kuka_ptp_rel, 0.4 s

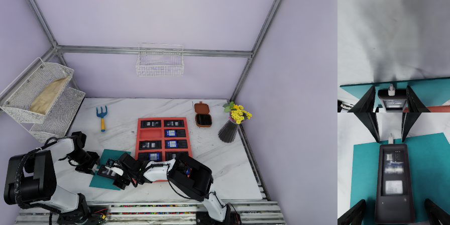R joints 67 121 71 4 -7 -8, 187 187 21, 15 68 -72, 97 -22 -1, 88. L joints 14 89 45 -53 12 -64, 208 317 21, -6 -24 -97, 98 -20 -1, 47. Camera -98 -54 862, 65 0 -76, 3 -100 3

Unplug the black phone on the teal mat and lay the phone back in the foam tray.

R: PTP_REL {A1 -0.07, A2 -0.13, A3 -0.17, A4 -0.08, A5 -0.13, A6 -0.06}
R: GRIP(88.1)
L: PTP_REL {A1 -2.32, A2 -2.43, A3 -1.31, A4 1.89, A5 -4.90, A6 -2.83}
L: GRIP(55.2)
